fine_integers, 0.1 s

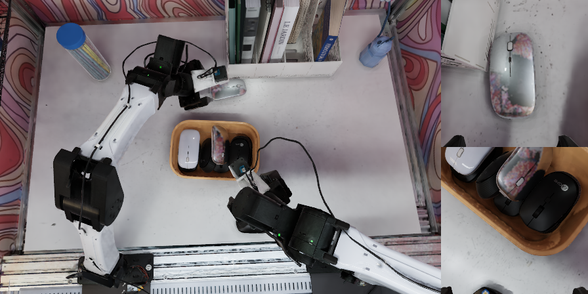R 182 -51 147, 44 27 -86, 55 -84 2, 84. L 472 43 89, 26 -55 -79, -97 -15 -21, 69. Camera 131 17 834, 22 -1 -97, -4 -100 0
18204,-5130,14730,-27791,-8366,-7751,8392,47227,4335,8910,20334,-18687,8723,6943

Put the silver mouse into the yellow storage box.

15425,-6677,14782,-25801,-11584,-7306,8406,47224,4336,8908,20336,-18686,8713,7066
